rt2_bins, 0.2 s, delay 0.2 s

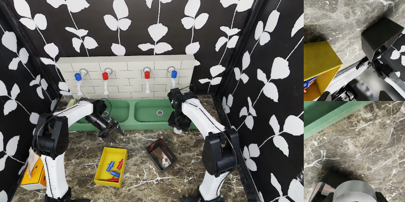R 323 -216 160, 10 -6 -99, -45 -89 0, 48. L 294 94 122, -36 -70 -62, 38 -71 59, 56. Camera -143 -71 889, 67 -1 -74, -1 -100 0

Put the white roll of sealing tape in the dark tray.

0 111 143 125 127 129 116 249 128 128 128 128 128 128 103
